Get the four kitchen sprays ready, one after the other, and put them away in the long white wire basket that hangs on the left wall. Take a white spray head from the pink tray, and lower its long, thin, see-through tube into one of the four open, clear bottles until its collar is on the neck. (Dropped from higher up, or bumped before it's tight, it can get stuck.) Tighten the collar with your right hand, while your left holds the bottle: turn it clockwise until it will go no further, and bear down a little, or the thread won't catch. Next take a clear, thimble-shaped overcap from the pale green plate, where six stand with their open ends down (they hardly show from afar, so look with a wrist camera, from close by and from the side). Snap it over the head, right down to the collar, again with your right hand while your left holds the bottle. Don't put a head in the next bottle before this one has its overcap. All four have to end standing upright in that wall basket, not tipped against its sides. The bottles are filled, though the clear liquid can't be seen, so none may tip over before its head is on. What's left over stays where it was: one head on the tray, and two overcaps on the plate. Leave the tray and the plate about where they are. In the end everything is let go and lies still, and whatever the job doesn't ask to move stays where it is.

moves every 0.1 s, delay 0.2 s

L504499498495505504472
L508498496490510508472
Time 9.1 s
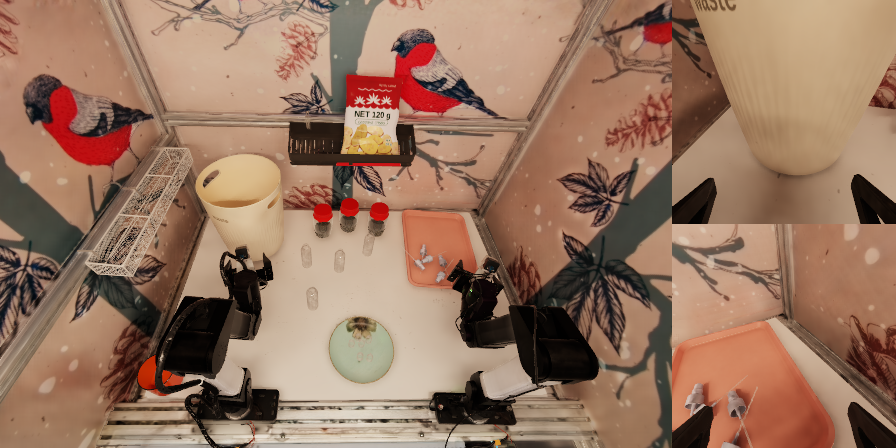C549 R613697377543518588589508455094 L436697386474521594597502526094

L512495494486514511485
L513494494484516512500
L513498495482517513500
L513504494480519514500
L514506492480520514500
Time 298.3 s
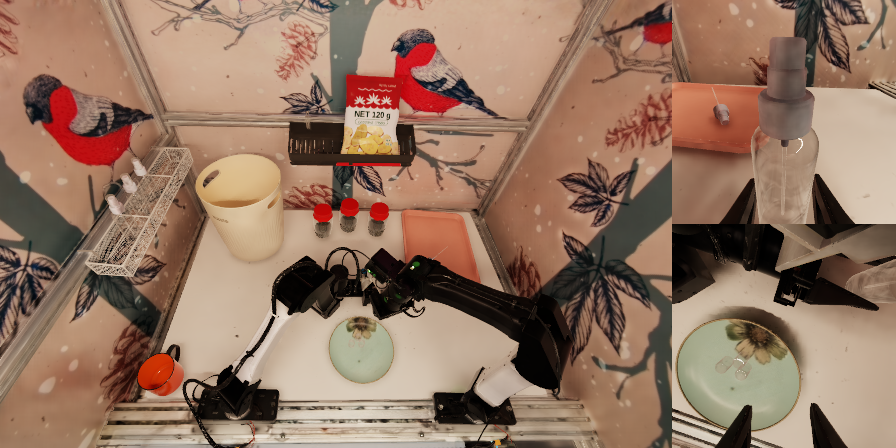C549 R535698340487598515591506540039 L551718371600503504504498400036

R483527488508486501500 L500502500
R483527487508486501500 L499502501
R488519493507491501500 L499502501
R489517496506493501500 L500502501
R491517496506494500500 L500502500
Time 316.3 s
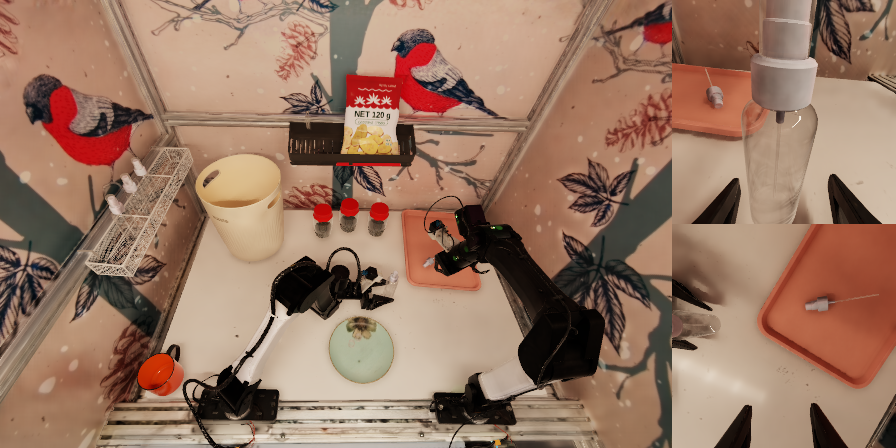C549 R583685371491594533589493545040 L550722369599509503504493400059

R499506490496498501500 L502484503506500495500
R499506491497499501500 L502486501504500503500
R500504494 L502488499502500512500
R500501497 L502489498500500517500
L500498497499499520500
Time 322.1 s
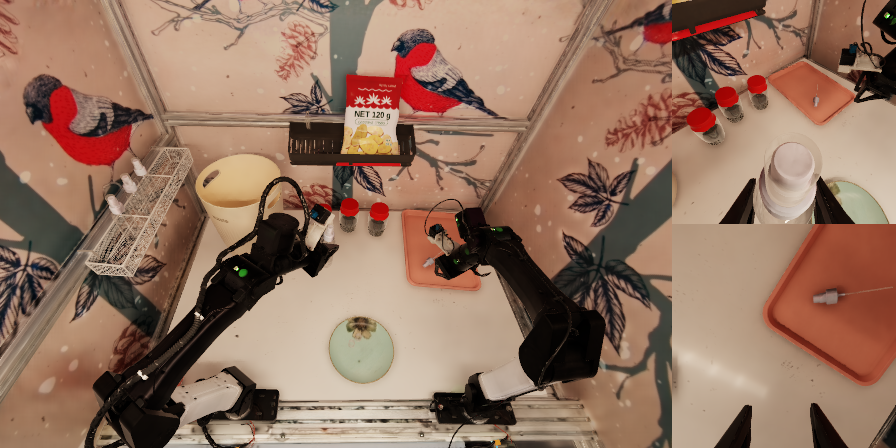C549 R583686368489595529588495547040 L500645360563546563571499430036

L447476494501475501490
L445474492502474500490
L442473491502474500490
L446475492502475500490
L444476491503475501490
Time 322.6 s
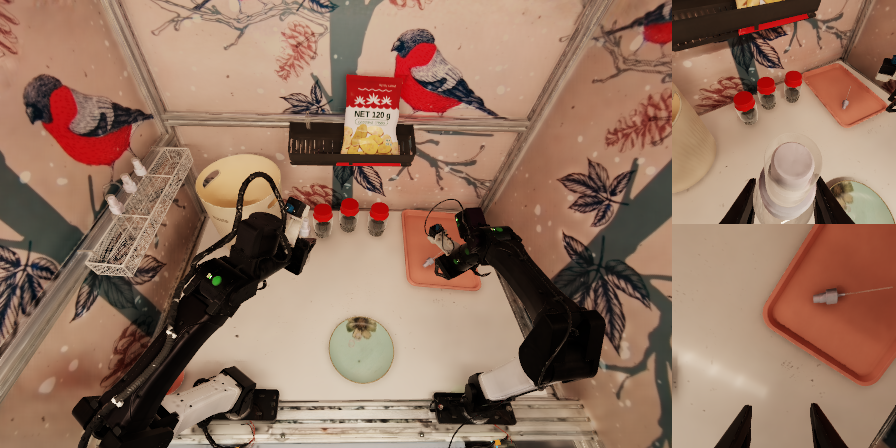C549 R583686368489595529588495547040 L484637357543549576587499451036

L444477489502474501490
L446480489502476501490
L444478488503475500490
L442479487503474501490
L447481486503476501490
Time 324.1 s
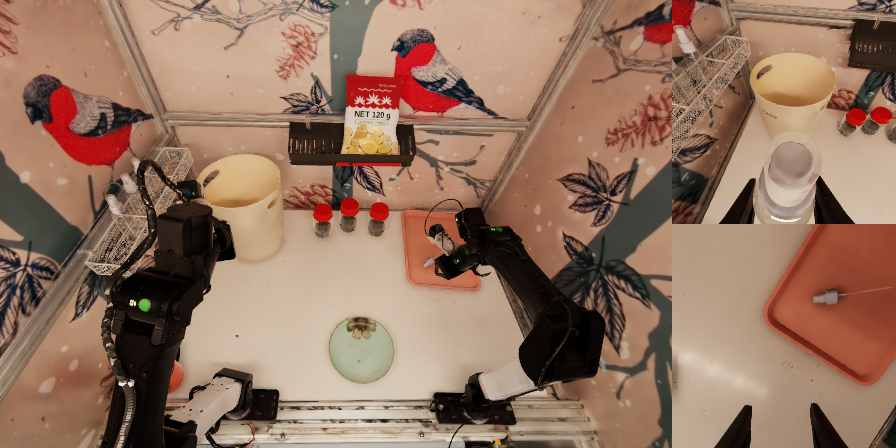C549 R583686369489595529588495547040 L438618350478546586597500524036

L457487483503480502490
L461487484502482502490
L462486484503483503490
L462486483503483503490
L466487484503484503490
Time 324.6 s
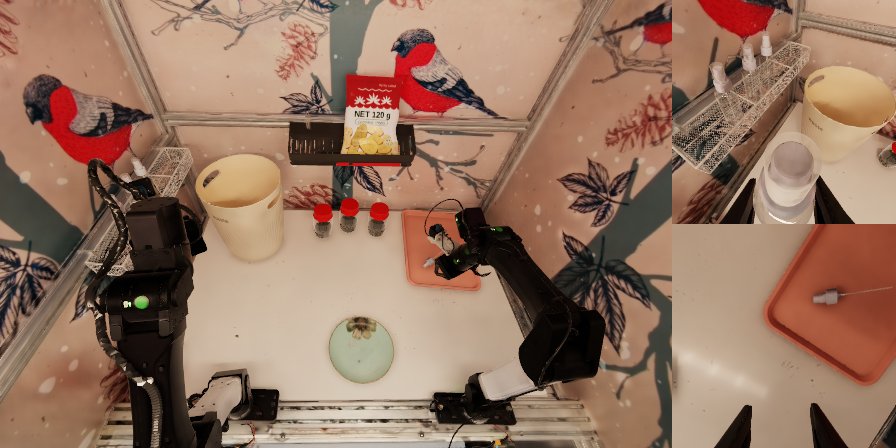C549 R583686369489595530588495547040 L421614347455544578586499550036

L466483485504484504490
L464481485505483505490
L465481485505483505490
L464481488506484505490
L461480491506484505490
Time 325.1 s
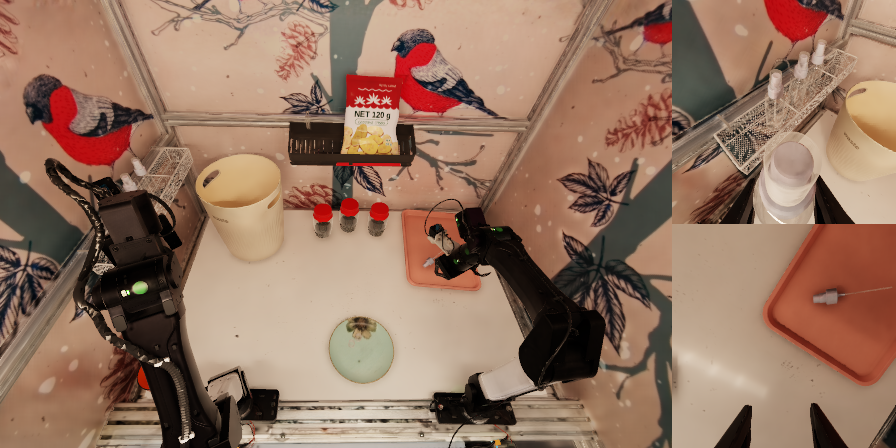C549 R583686369489595530588495547040 L408613344441545567575500567036

L470481492506487506490
L471483500505492506490
L470486507504494506490
L464486510505495506490
L463487516504497506490
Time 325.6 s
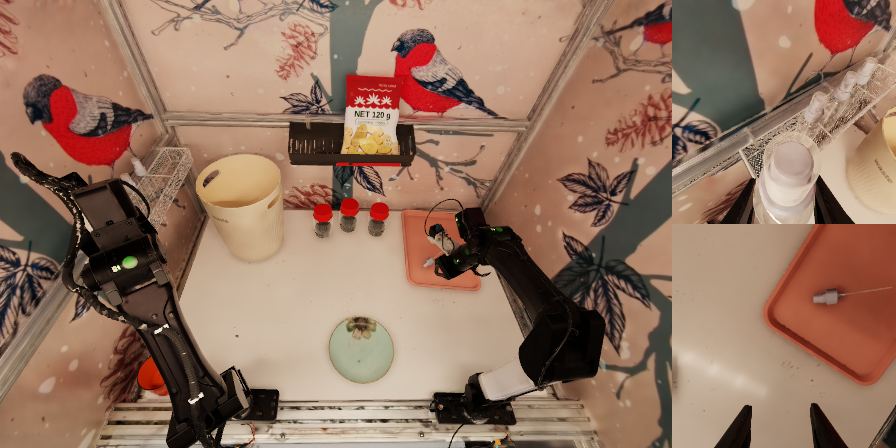C549 R583686369489595530588495547040 L394613345431545556562499578036

L467489517504499506490
L472490515505499507490
L483496506505499507490
L490505500505499507490
L495514495504498506490
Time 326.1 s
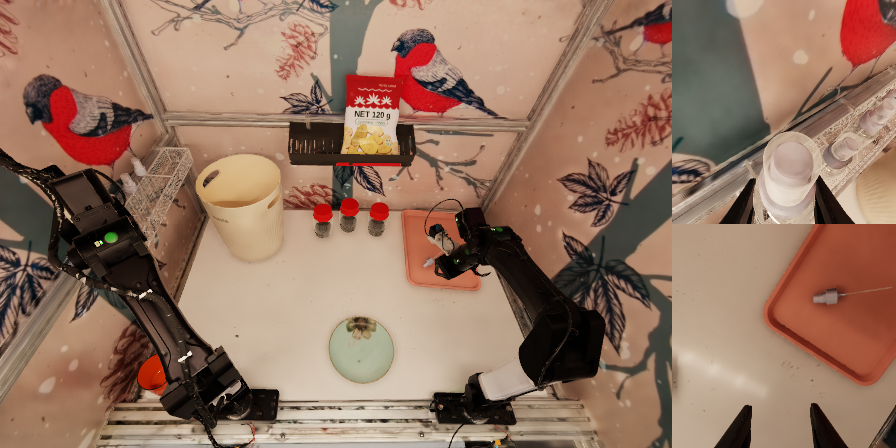C549 R583686369489595530588495547040 L379616354429546553559499580036

L499512491505498507490
L500504489506497508490
L499498490507497509490
L498496491506497509490
L498491492505497508490
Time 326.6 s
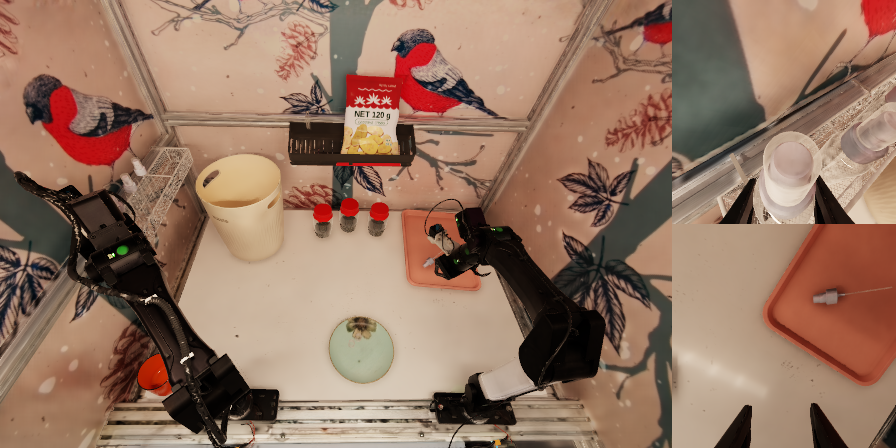C549 R583686369489595530588495547040 L378630355430548553560499580036

L498490492505498507490
L499493492504498506490
L499496491503498506490
L499498491502497505490
L499501491501497504490
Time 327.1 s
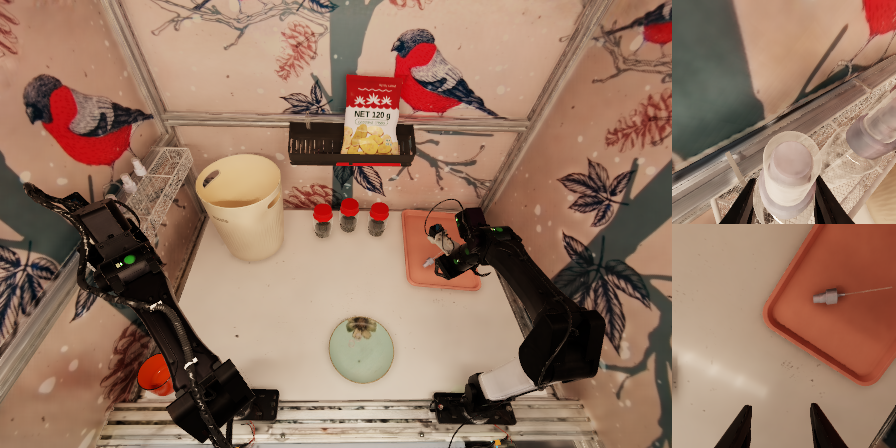C549 R583686369489595530588495547040 L377632355429544555560498580036

L498504492501497503490
L498506492500497503490
L498506493499497502490
L497506493499497501490
L498506493498497501490
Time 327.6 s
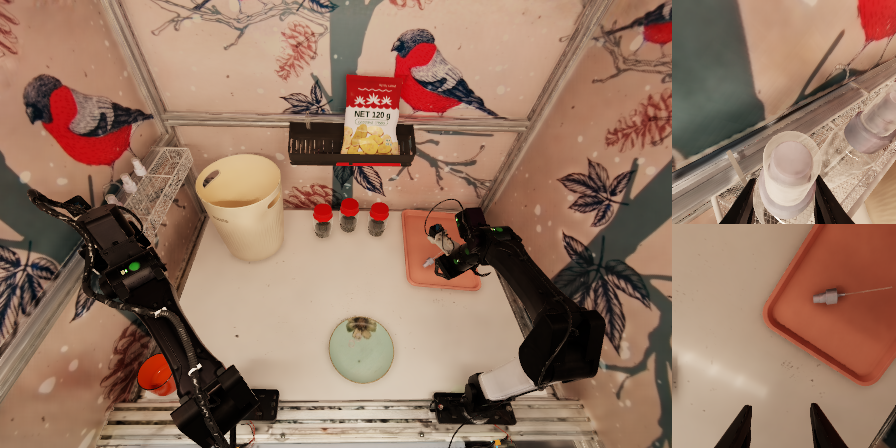C549 R583686369489595530588495547040 L378632354427539556561497580036

L498506493498497501490
L498506493498497501490
L498506493498497501490
L498506493498497500490
L498506494497497500490
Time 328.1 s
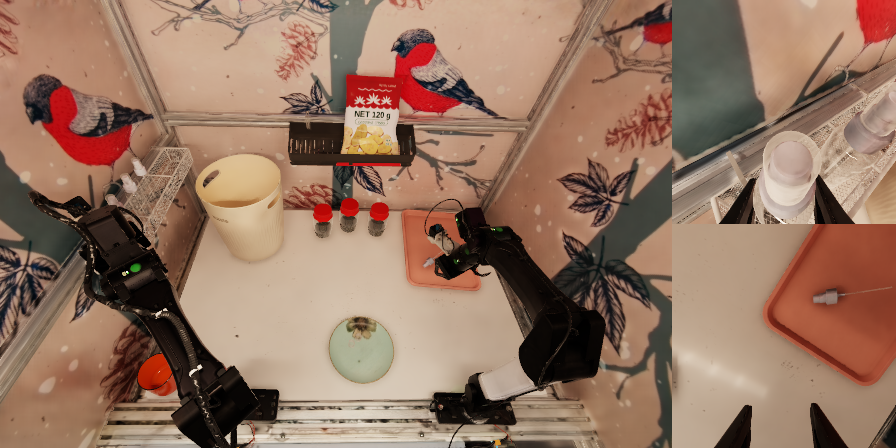C549 R583686369489595530588495547040 L378632354427538557561497580036

L498506494497497499490
L498506494497497499490
L498505494497497499490
L498505494497497499490
L498505494497498499490
L498505494497498499490
L498505495497498499490
L498505495497498499490
L499503497497498499490
L499502498497498499490
L499502498497498499523
L500502499498499499523
L501500501499500499519
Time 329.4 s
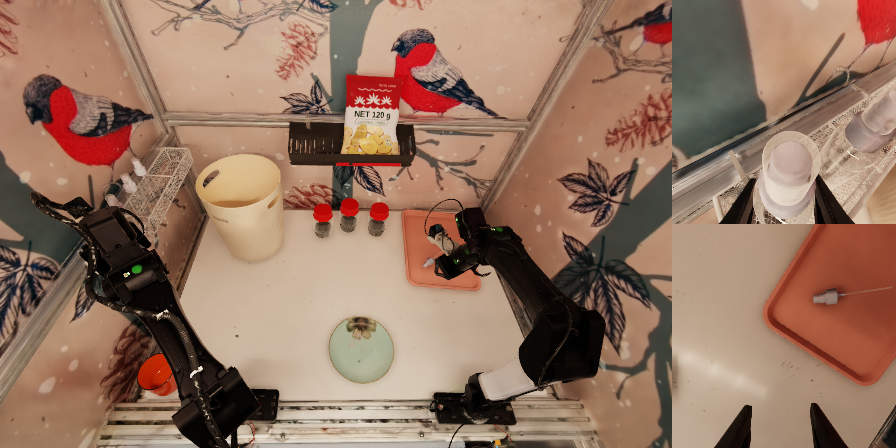C549 R583686369489595530588495547040 L378632354426537556560498580036

L503489507504503501500
L504485510507505502500
L504483512508505503500
L504483512508506503500
L513479505507505503500
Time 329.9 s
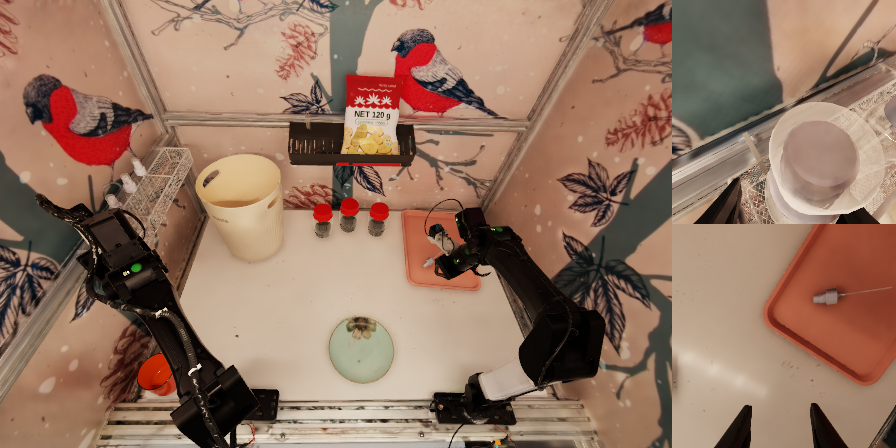C549 R583686369489595530588495547040 L377637351424545548555503584058

L521476495507504502500
L531475484505503502500
L538474475505502501500
L532481478503500501500
L530489475
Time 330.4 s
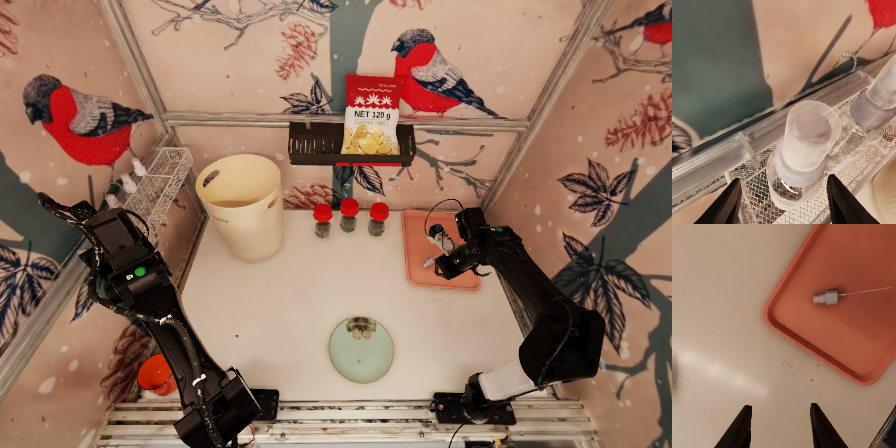C549 R583686369489595530588495547040 L380633351426541552558501581058

L529496475
L530498473499498497500
L523496476500497498500
L519497477501496499500
L516500480500496499500
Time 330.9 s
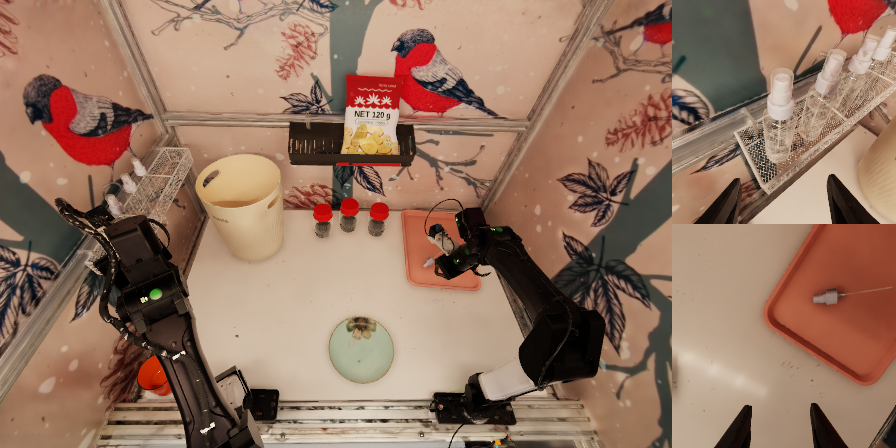C549 R583686369489595530588495547040 L394628344427539556561501579058

L515501481500497499500
L512501481500496499500
L509501483500496499500
L508500485500496499500
L507498485500496499500
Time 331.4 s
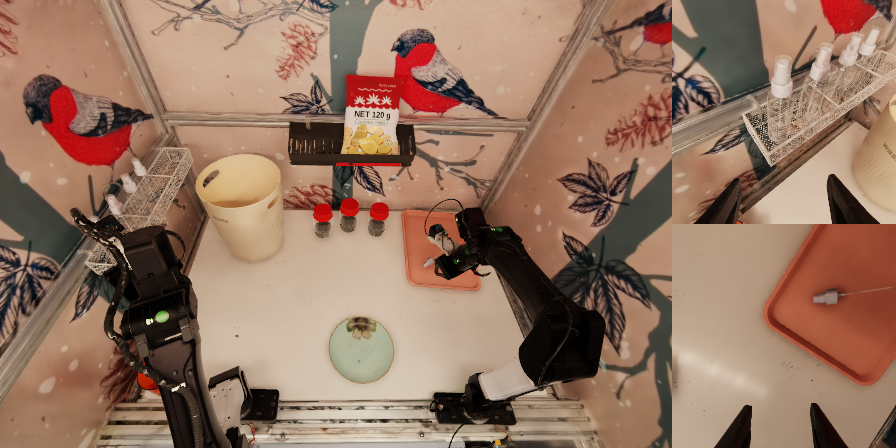C549 R583686369489595530588495547040 L402626337427538557561500579058

L507498486501496499500
L506498486501496499500
L505499486501496499500
L502498487501496500500
L500498489501497500500
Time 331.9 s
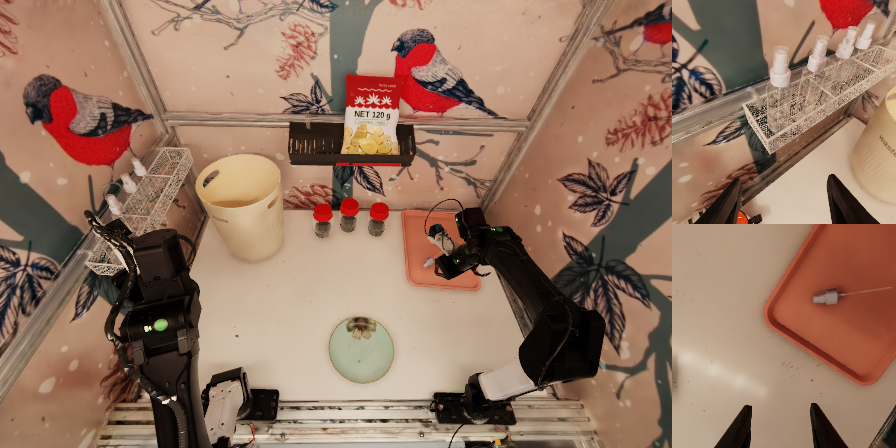C549 R583686369489595530588495547040 L406626335427538556561500579058

L499498491501497500500
L500498493
L500499494
L500498493
L500498495
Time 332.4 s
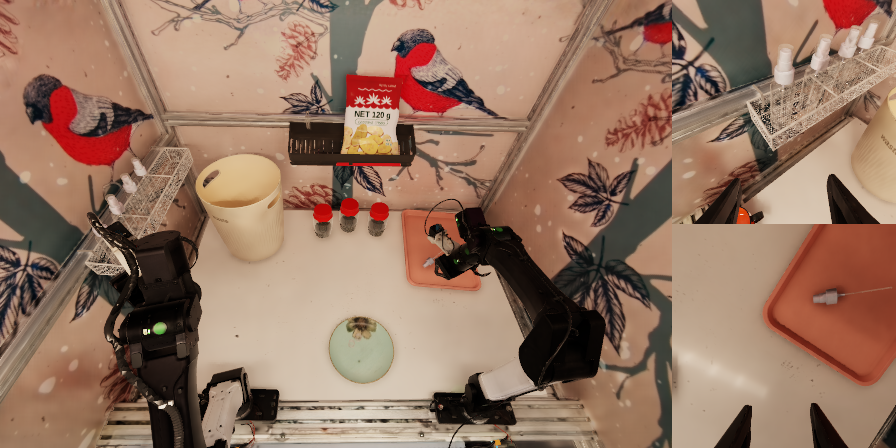C549 R583686369489595530588495547040 L406626334426538555560500580058

L500498496
hold
hold
hold
hold
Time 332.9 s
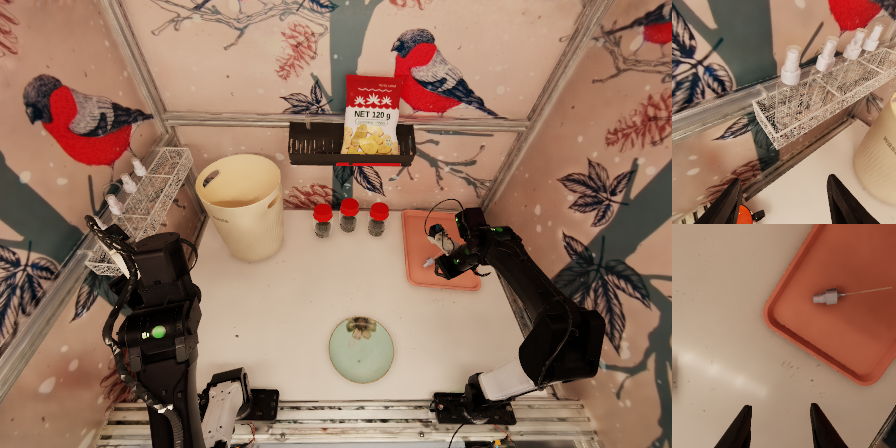C549 R583686369489595530588495547040 L406626332425538554558499581058

hold
hold
hold
hold
hold
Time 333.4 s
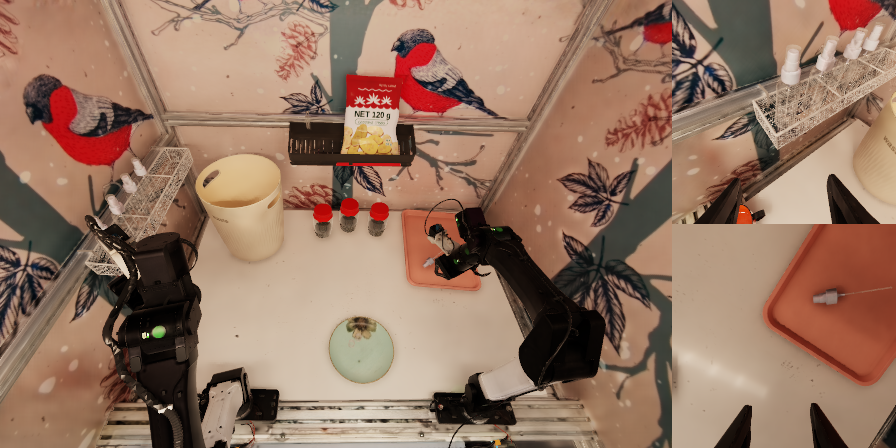C549 R583686369489595530588495547040 L406626332425538554558499581058

hold
hold
hold
hold
hold
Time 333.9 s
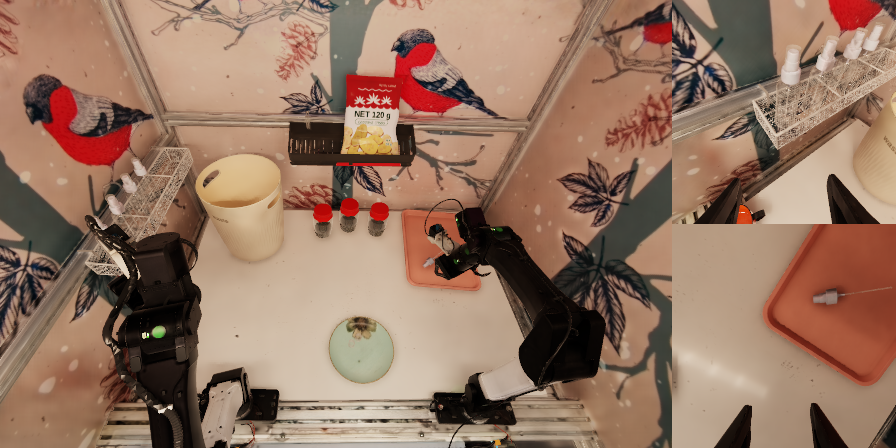C549 R583686369489595530588495547040 L406626332425538554558499581058

done
